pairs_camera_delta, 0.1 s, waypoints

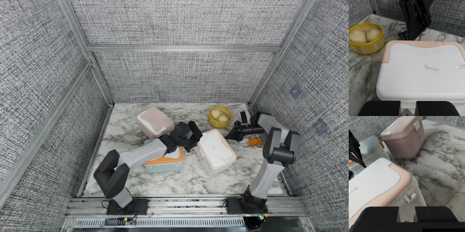R 322 135 902, -91 16 39, 28 -47 84, 0. L 117 165 829, 77 10 63, 39 71 -59, 0. Camera 900, 0 -63 -77

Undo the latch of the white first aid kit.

R: position x=-2 y=-8 z=-4 rotation rx=+1.7 ry=+0.0 rz=+0.0 | L: position x=+0 y=+1 z=+0 rotation rx=+0.0 ry=+0.0 rz=+0.1
